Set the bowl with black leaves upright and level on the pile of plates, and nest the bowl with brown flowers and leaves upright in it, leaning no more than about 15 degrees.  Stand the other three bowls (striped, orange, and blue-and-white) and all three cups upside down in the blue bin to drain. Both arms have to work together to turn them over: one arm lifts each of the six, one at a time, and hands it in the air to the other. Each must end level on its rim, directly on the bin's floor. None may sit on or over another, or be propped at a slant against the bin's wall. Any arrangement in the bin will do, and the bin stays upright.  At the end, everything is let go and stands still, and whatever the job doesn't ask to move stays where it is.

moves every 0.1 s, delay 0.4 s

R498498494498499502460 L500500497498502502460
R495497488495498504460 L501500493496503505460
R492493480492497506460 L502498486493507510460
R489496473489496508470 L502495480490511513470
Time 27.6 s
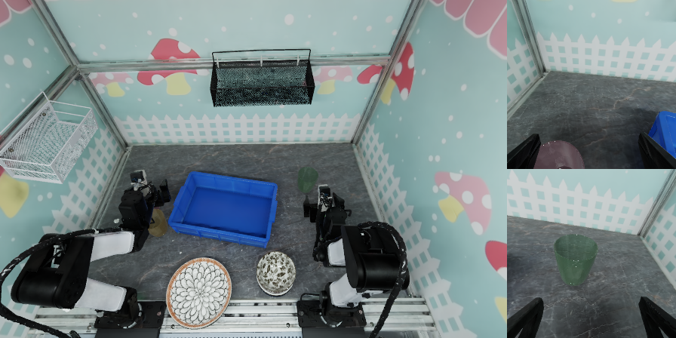C551 R561696375502522598599483502093 L404685383485523596599499515093

R487506468484495510479 L503497476488514516480
R486515466479495511493 L504503474485516517494
R485520464475494512500 L507510472482518518500
R484516463475494512500 L508511472481519518500
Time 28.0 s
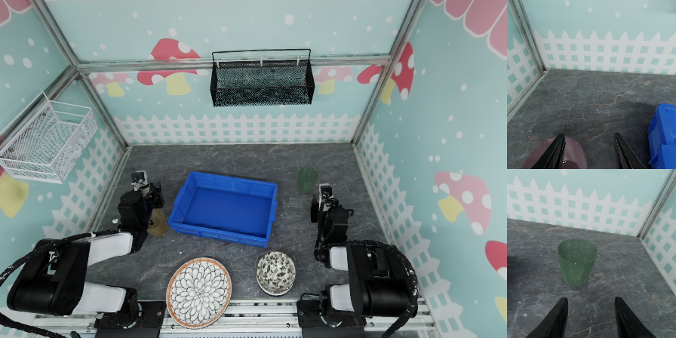C551 R561691373501522598599484503038 L404684381487527596599504512037

R482510461475494512500 L508508472482520518500
R481509457473495512500 L509502474484520517500
R481509453471495512500 L508499474485521516500
R479509449470495512500 L509498473486521514500
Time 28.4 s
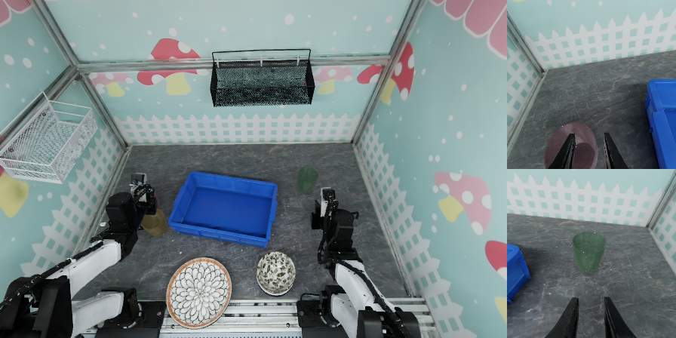C551 R557688363494532594599493509025 L404683373495536593598520497025

R482511457475496510500 L507499479489517511500
R482509456475496510500 L508499479490517510500
R482507454475497509500 L508498478490518509500
R483501458479497508500 L506494481492515508500
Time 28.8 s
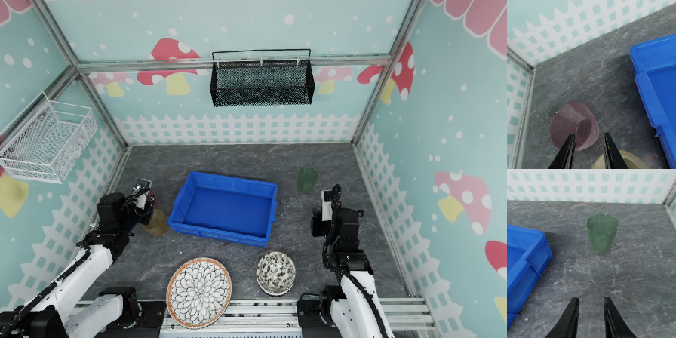C551 R553685353487548587599504513025 L406684365504550586591533477025

R482497456479498508500 L507491480494516507500
R483498453477499507500 L508493478493518507500
R485498457479499506500 L507494479494516506500
R488498455478501504500 L508493479494517506500
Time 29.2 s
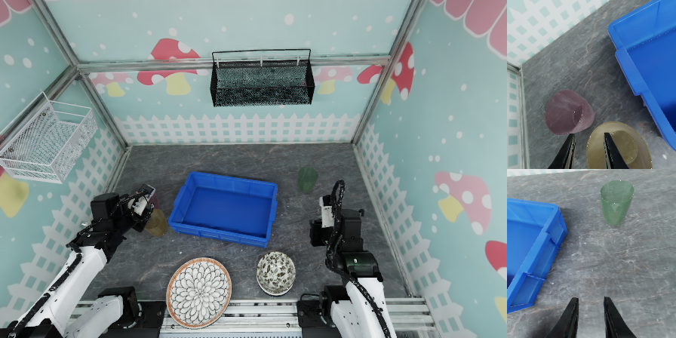C551 R548685341480563575598514515025 L407685359511561579583538459025

R490499452477503502500 L509494478493518506500
R492499457479504501500 L507493481494516504500
R494499457478506500500 L508495480493517504500
R497502458478507499500 L509499479492517503500
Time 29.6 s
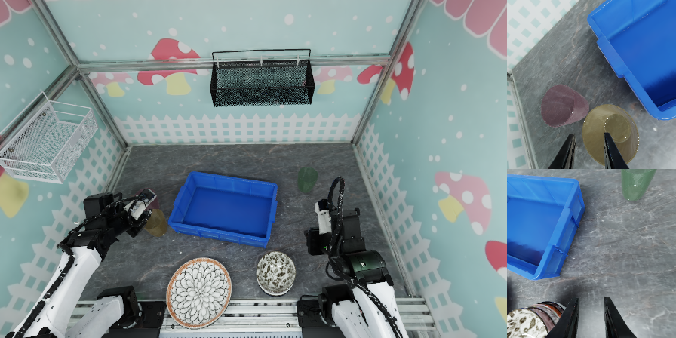C551 R542682329472573562596523517025 L407685354516567572574540446025

R498502463480507498500 L509500481492515502500
R500504468483508498500 L509504485491513501500
R501506473485509498500 L509507488490512500500
R500506477487508498500 L508507491490510499500
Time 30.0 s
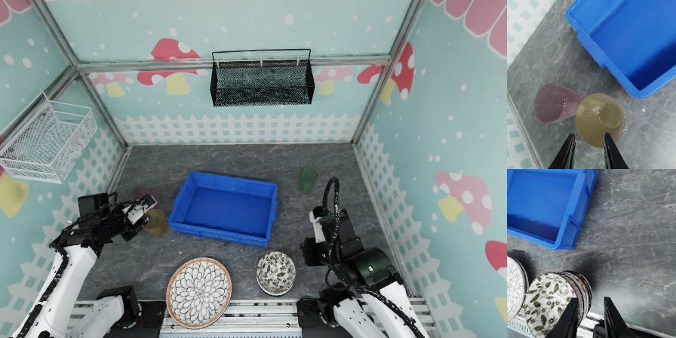C551 R536679317467582547594528516025 L408684349521573565563541433025

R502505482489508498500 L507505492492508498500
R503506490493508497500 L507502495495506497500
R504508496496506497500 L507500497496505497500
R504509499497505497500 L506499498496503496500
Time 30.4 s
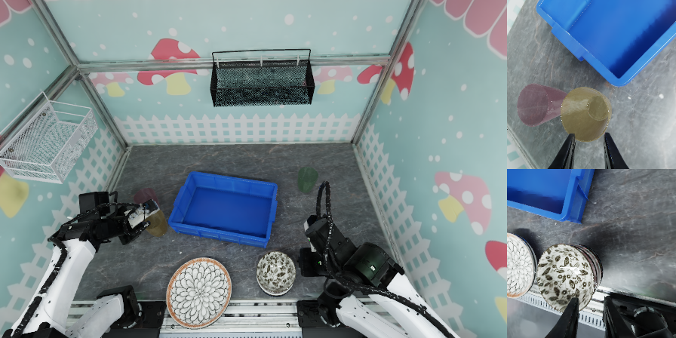C551 R532680306467589532594531512025 L410688345526581553552534422025

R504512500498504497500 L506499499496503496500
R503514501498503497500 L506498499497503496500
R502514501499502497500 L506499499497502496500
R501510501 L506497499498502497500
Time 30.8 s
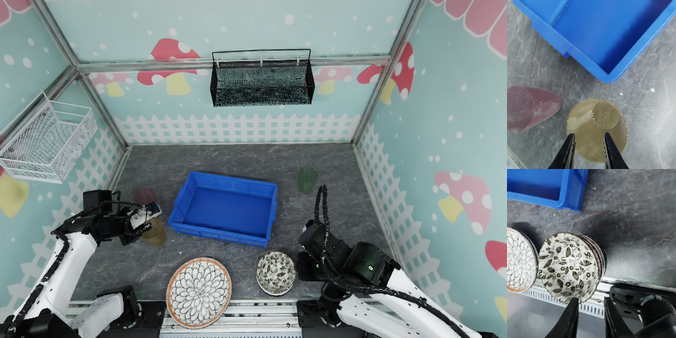C551 R531681304467590529594532507025 L410691344528583548550530419025

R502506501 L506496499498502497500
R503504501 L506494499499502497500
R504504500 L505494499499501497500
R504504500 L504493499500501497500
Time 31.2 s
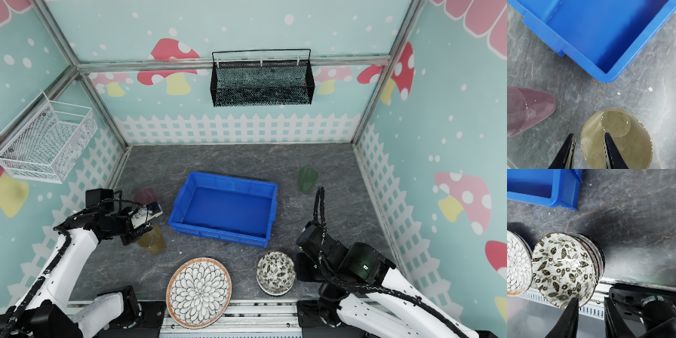C551 R531684304469591528595531505025 L410692344529585545549527417025

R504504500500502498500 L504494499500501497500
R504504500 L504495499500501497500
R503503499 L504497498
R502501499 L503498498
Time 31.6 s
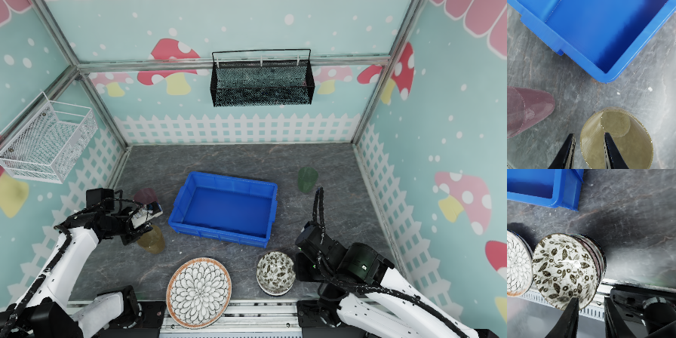C551 R531684304469590529595531505025 L410692344529585544549526417025

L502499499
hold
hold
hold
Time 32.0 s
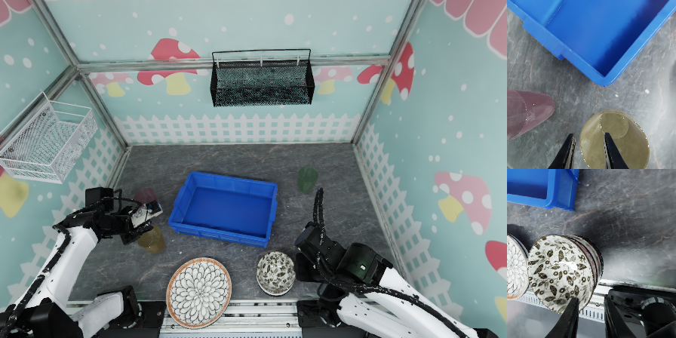C551 R531685304470591529595530503025 L411691344531584544549525416025

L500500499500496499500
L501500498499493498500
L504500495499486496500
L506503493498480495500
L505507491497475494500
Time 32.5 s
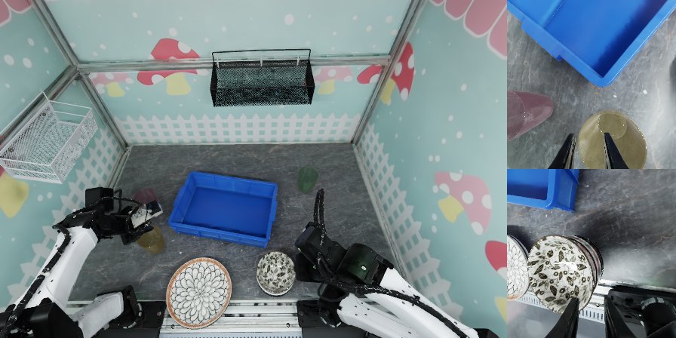C551 R531685304470591530595530503025 L412691344532584543549524416025

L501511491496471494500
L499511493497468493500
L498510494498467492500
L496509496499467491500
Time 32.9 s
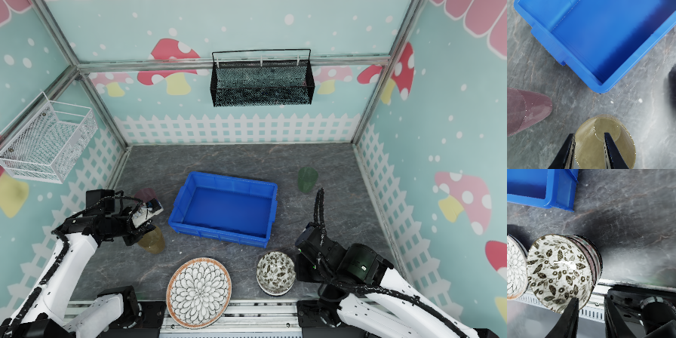C551 R531685304470591529595530503025 L414689342532582547558522422025

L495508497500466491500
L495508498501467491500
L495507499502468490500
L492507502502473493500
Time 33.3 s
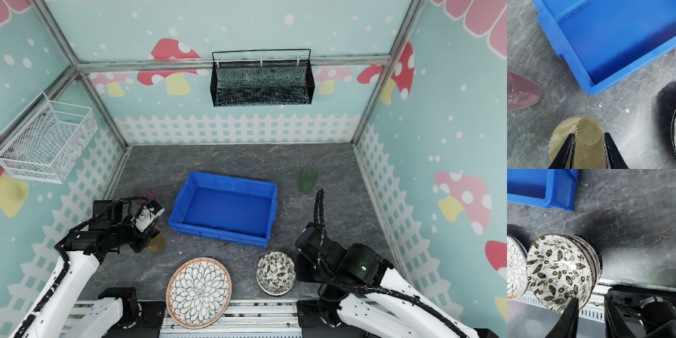C551 R532685304470591529595530503025 L418690338527581552577514438025

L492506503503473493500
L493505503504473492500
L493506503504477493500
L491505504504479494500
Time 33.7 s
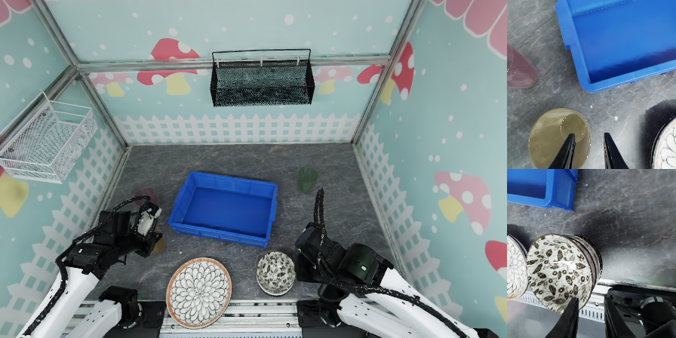C551 R532685304470591529595530503025 L419690335522578558591505459025

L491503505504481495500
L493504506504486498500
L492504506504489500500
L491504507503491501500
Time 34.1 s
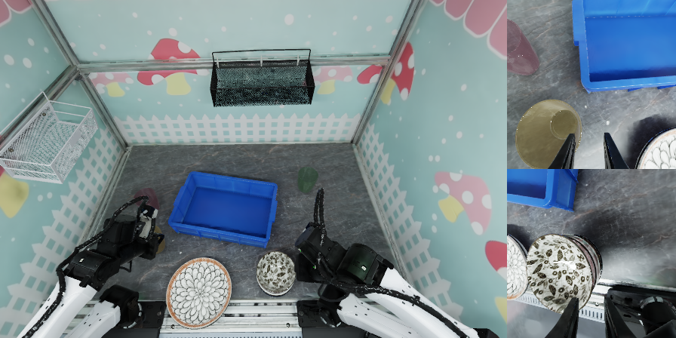C551 R532685304470591529595530503025 L420691334518575563597496478025

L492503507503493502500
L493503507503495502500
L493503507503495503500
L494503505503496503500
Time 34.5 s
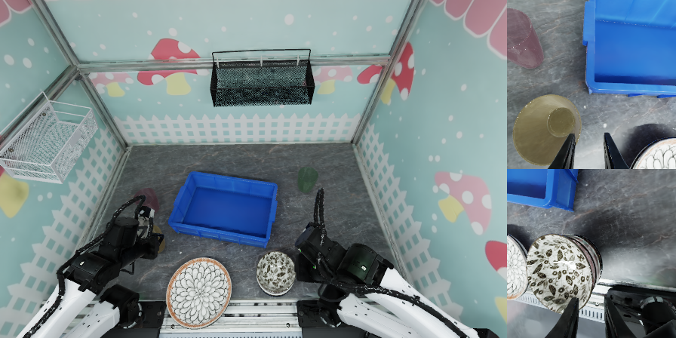C551 R532685304470591529595530503025 L420691333516575565599492485025

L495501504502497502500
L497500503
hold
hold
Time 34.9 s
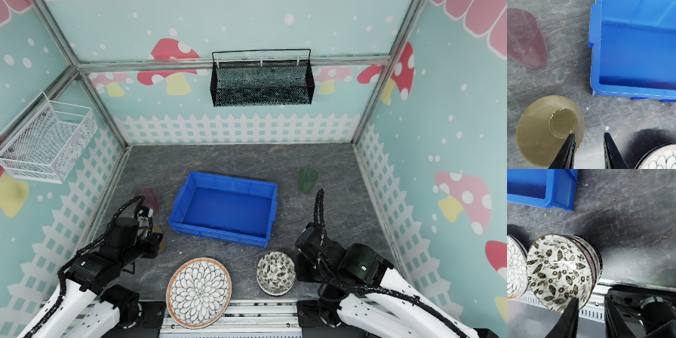C551 R532685304470591529595530503025 L419691334513574566599493488025

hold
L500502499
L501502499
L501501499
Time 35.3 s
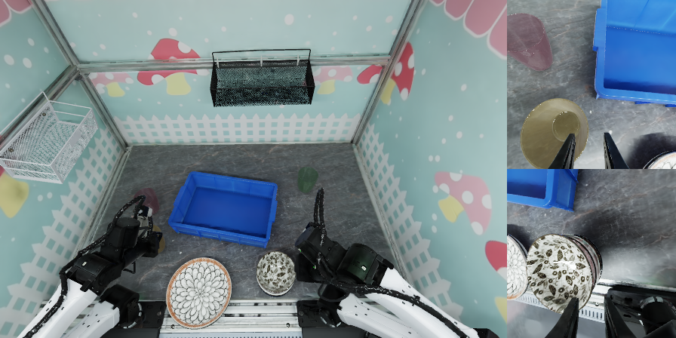C551 R532685304470591529595530503025 L418691335511572568599494490025

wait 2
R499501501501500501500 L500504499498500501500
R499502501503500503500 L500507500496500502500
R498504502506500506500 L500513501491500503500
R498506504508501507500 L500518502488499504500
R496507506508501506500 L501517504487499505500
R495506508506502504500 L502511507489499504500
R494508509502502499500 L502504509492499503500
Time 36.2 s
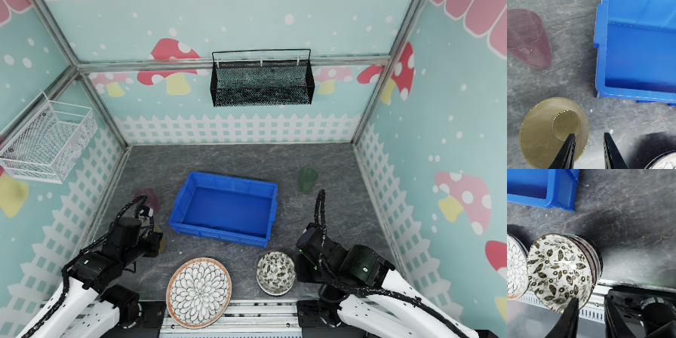C551 R532686303468590531595532505025 L418694335510576564599496490025

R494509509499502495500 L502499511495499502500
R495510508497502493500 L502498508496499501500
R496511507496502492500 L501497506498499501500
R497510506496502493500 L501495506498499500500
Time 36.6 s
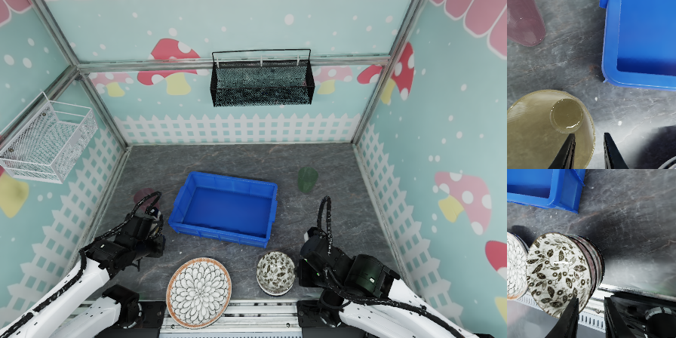C551 R531688303464587534593536507025 L418703335504586550600501491025

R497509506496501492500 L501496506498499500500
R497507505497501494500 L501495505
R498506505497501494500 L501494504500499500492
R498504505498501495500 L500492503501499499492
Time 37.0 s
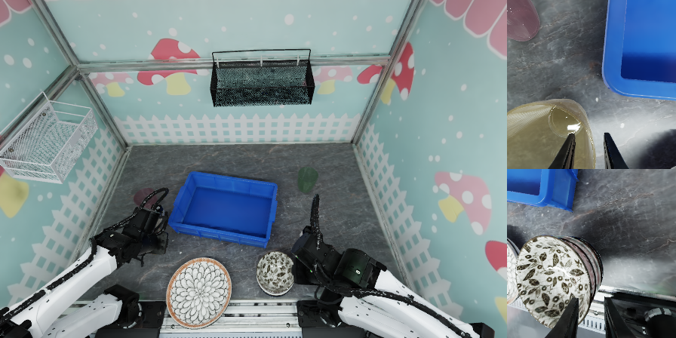C551 R530692305472591530596528505025 L419705336501590544600503491025

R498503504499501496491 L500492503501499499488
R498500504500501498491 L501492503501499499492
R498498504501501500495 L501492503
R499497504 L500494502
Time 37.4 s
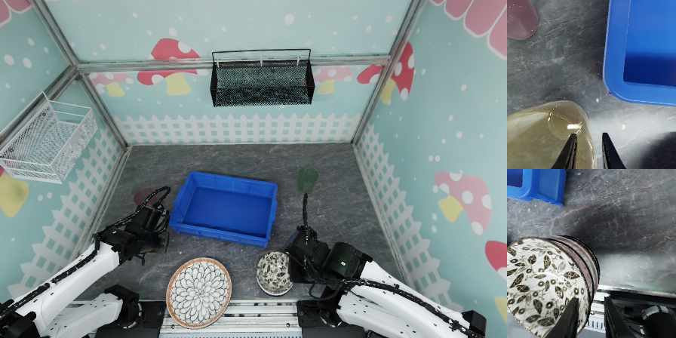C551 R530694305478594526597522503025 L419706336501591542600504491019

R499497504 L500496500
R499497504 L499499499
R499497504501501500493 L499500498499500500492
R499498503501501500493 L499500499499500500492
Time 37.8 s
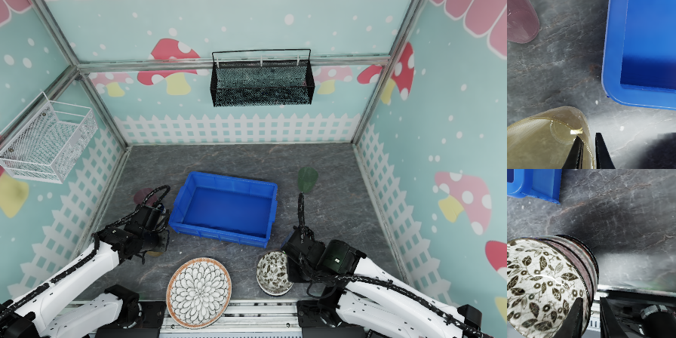C551 R530695305480595524598520503016 L419705337501590543600503491009

R500498502 L500501499499500500495
L501501499500501500495
L501501499500501500495
hold
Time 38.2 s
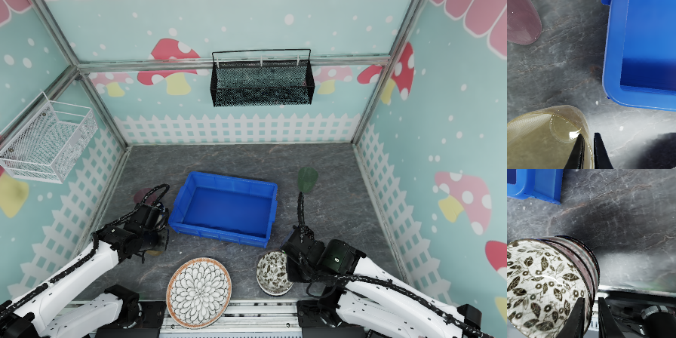C551 R529695305480595524598520503010 L419704337501590543600503492006

R501500500500500500491
R501500500500500500491
hold
hold
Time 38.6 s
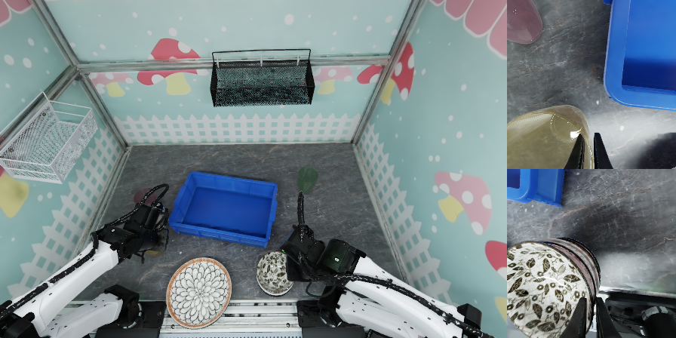C551 R529695306480595525598520503010 L419704337501590543600503492006

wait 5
R500497499502500503498 L499490499
R500494498504500506498 L498479498
R500482498504500506498 L497461497500499498495
R500471499503500504498 L497445498502499495495
R497460500500500500498 L495441497502497489495
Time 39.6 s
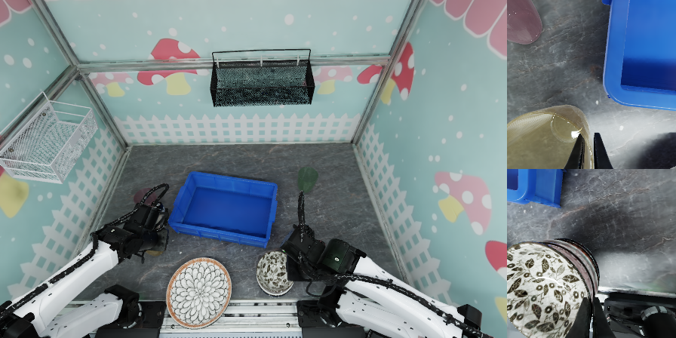C551 R530694306480595525598520503003 L419704337501590543600503492006

R493454501498500498498 L494446493501497485495
R481461498497499498498 L499452492499497480495
R471471494497498500498 L507454494499498477495
R463484491498498502498 L515456500500500476495
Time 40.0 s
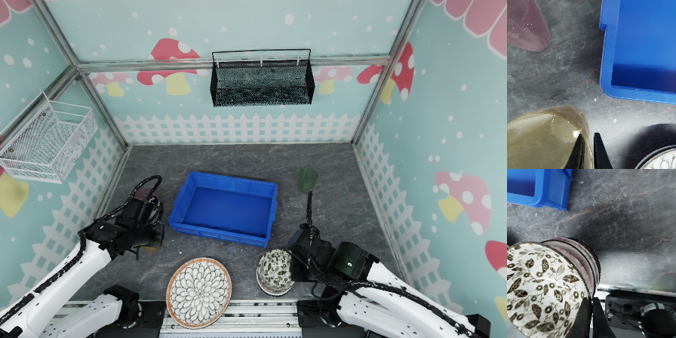C551 R530688305475592529597525503003 L418692337504589545600499493006

R459490493499500504498 L519460504501500476495
R461493497501502506498 L520468506501500479495
R456495500502502509498 L521471510501500479495
R452498500503502511498 L522472514501499479495
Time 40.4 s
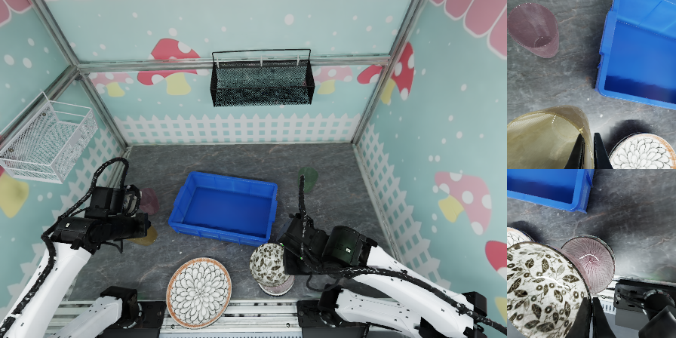C551 R523676304475593525597524508003 L415676337516586549598481501006

R449499499504501512498 L522470517502498479495
R446504499504500513498 L524471520504498479495
R446508500504500513498 L524471522505498479495
R446512500504499513498 L525472525506498479495
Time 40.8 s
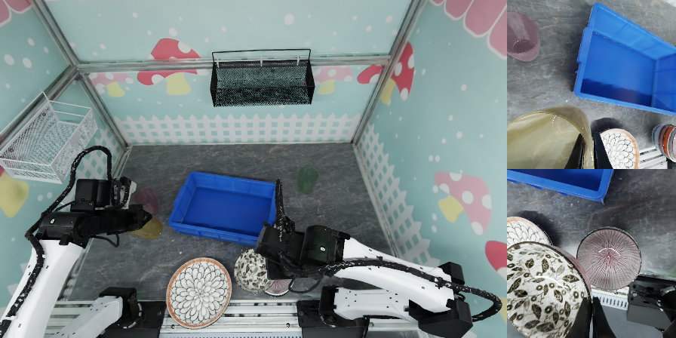C551 R511676301474594522596524510003 L421667339533580549592460502006

R459510501503500510498 L520475522506499483495
R459512501503500511498 L521477522507499483496
R457514500503499511498 L523480523506500482496
R452520498504498512498 L525483524506500480495
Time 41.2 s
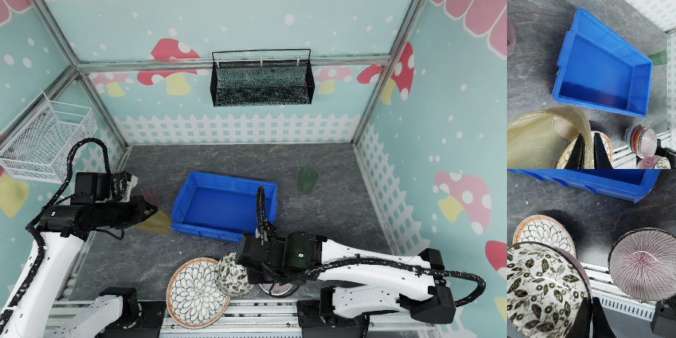C551 R499679300467592523594530513003 L425663342544575550584447506006

R462514499503498510498 L520489520504501484495
R463512500503499510498 L519491518504501485496
R464509501503499510498 L519489517505502485496
R464513499503499509498 L519490517505502485495
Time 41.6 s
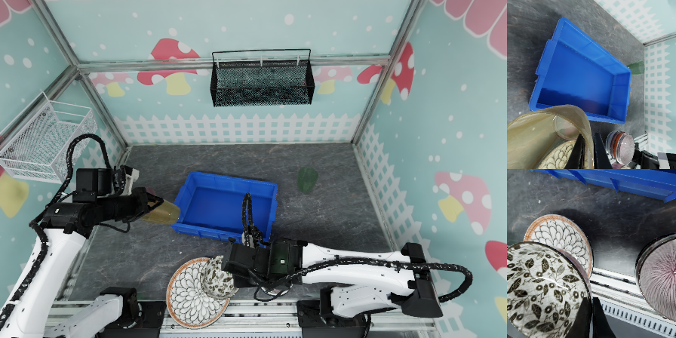C551 R488686299462590523592535516003 L430659348553565554574433506006

R469514498502499508498 L517491515504502486496
R473510498502499508498 L516490514505502488496
R478503500502500508498 L513490511505502491496
R481503499502500506498 L511489510505502492496
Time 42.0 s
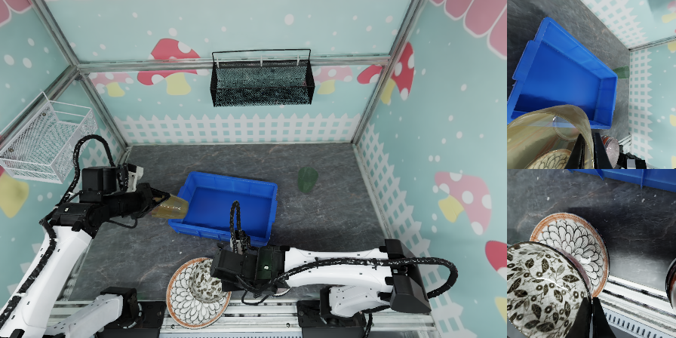C551 R480690299458588523591539518003 L434659351559559555567426507006

R484505499502500504498 L510489509504502492496
R485507498502500502498 L510490509504503493496
R486507499501500501498 L510492508503503493496
R486505499 L510492507503503493496
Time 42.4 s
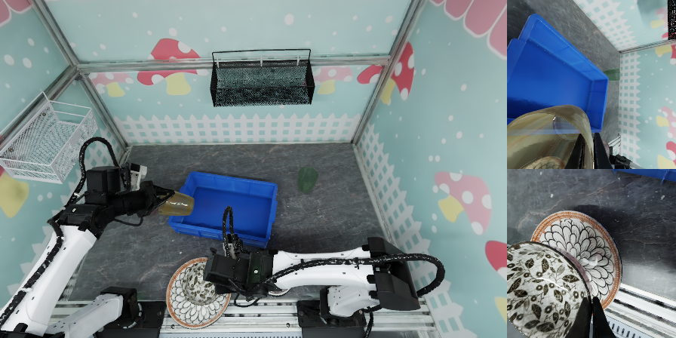C551 R475694299456587523589540519003 L437659353564553556560420507006

R484502499501500503498 L510492507504503493496
R484498499502500504498 L509493506504503494496
R484496499502500505498 L508493505504503495496
R485493499502500506498 L507493505503503496496
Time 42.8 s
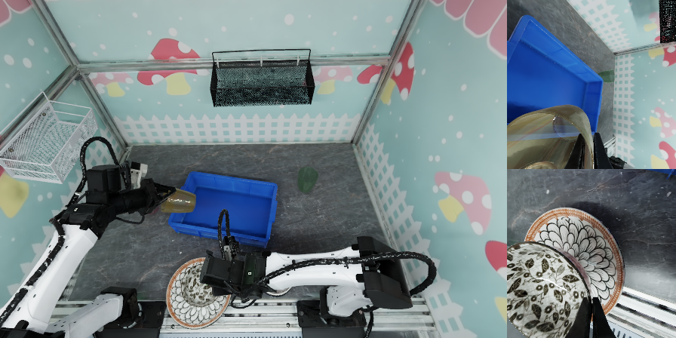C551 R474698299459588522591537520003 L438658355566549557556418506006

R485491500502500506498 L506493504503503497496
R486491500502500506498 L506494504503503498496
R486491500502500506498 L506493504503503498496
R488492500501500505498 L505494503503502498496
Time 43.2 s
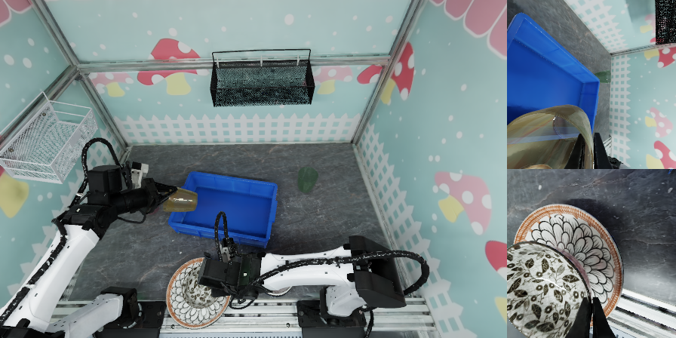C551 R474701299461589522592535520003 L438658356567547557554416506006

R492495500501500504498 L503494502503502498496
R496498501 L502495501
L501498500
L500500500
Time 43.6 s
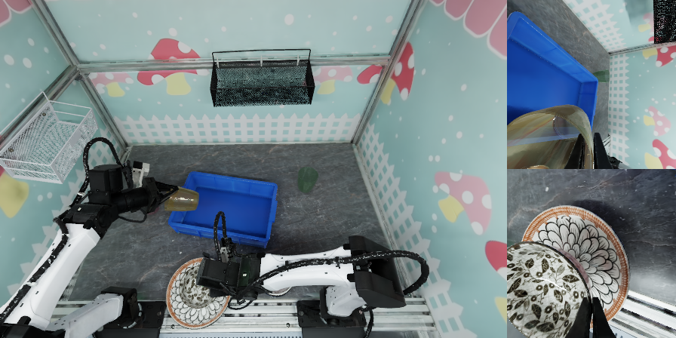C551 R472699298458588523590538520003 L439657356569546556553415505006

R502501500
R502502500
R502502499
R502502499
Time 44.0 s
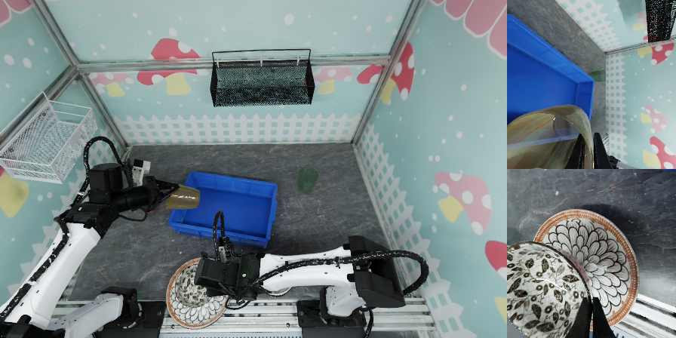C551 R470698299455586523589540521003 L440656357570543556551414502006

R502502500
R502501500
R502502500
R502502500
R501510500499500496498
R499519500499500493498
R498527500499500490498
R497527501499500490498
R495515501499500494498
R493504501
R495501500
R497500500
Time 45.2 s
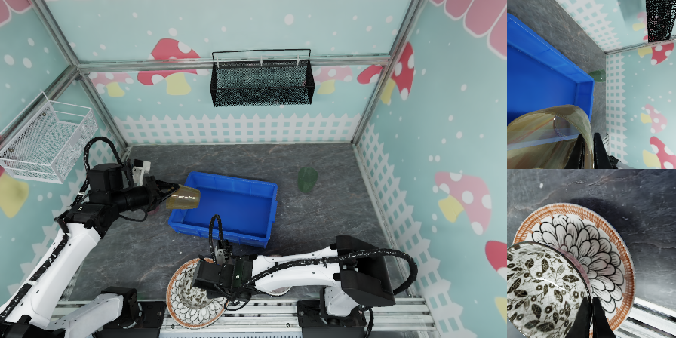C551 R471705299463590523592533520003 L440656357570543556551414502006

R498500500499500499520
R498500500499500498520
R499501500499500498514
R503504499499500497500
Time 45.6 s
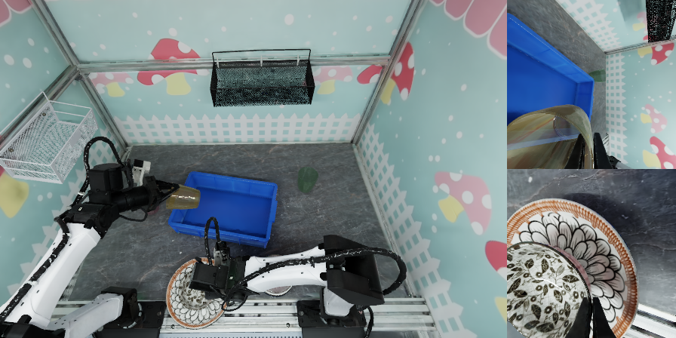C551 R470708299465591523593531520003 L440656357570543556551414502006

R506506499499500496500
R506505499499500496500
R506504499499500496500
R504502499
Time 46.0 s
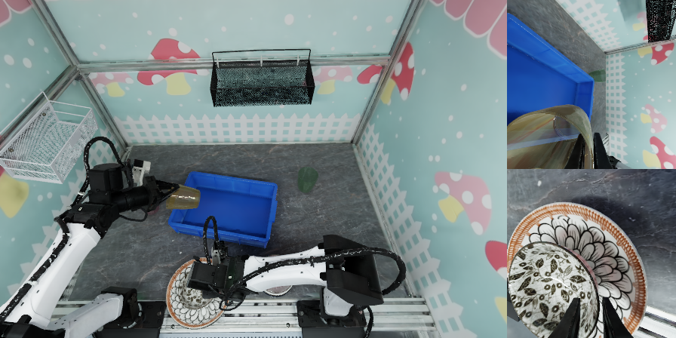C551 R468707299463590523592533520022 L440656357570543556551414502006

R505485498500500504500
R506470498501500511500
R507464497501500513500
R509460504500501517500
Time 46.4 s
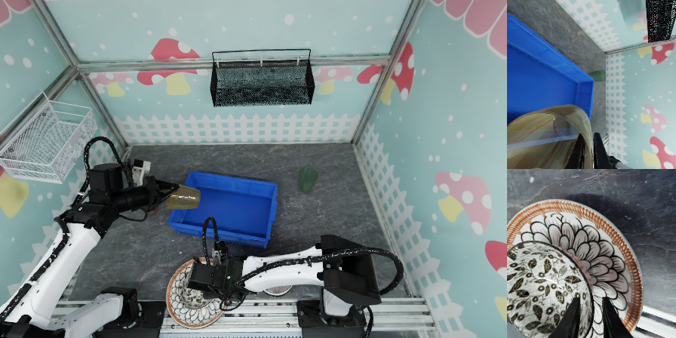C551 R469708299466591523593530520022 L440656357570543556551414502006

R509463511498503518500
R509473512497503515500
R506471518497504517500
R504469520496504520500
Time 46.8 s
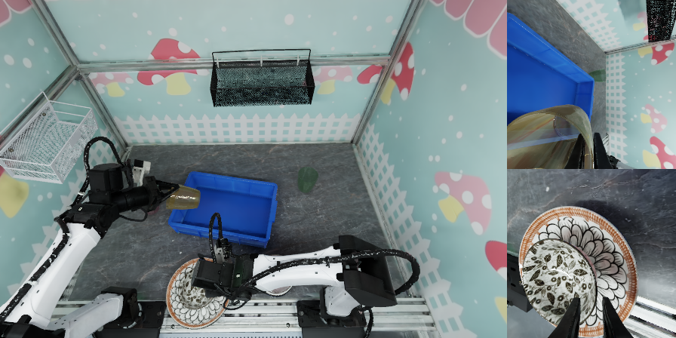C551 R470700299458588523590538520022 L440656357570543556551414502006

R503474518497503518500
R502471520497503520500
R500470523497503521500
R500474521497502519500
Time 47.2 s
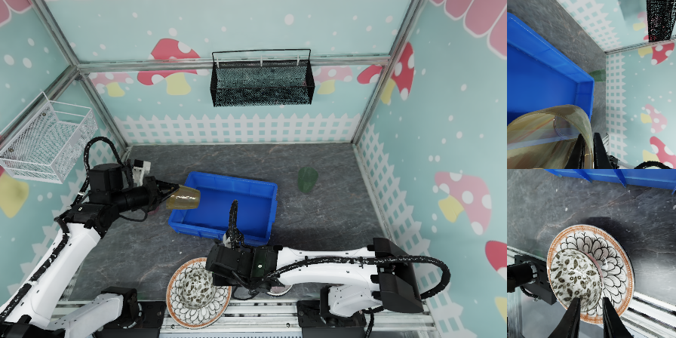C551 R473690304447581524585551513022 L440656357570543556551414502006

R500472525498502521540 L501499501
R499471526499501522540 L502498502500500498496
R499472525500500521540 L502498503
R498470527501500522532 L506495506500501494496
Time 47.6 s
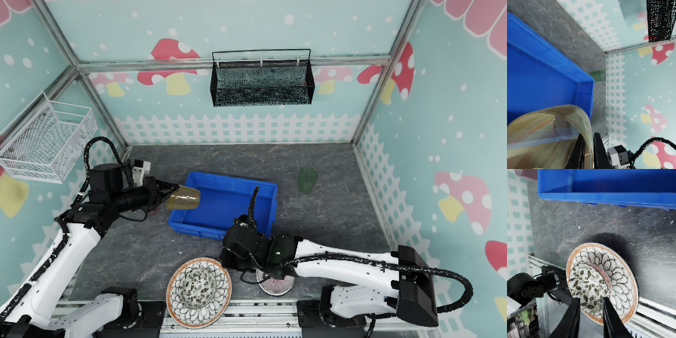C551 R476683313437573527576565503022 L440656357570543556551414502006

R498468529503499524523 L509493509501503490496
R499469529504499523507 L511492510501504489496
R499468531505499524500 L513490511501505487496
R498466531506498525500 L515487512502505485496
